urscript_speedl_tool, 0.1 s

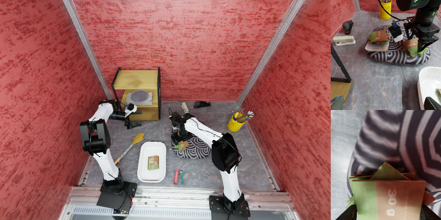R 99 801 414, 2 100 3, 90 -3 44, 67. L -166 678 508, 93 36 9, 9 1 -100, 87. Camera 883, 0 76 65, 100 1 0

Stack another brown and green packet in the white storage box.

speedl(in_tool([-0.001, -0.007, -0.028, 0.00, 0.00, 0.00]), a=5) # right
rq_move(84) # right
speedl(in_tool([0.000, 0.000, 0.000, 0.00, 0.00, 0.00]), a=5) # left
rq_move(1) # left
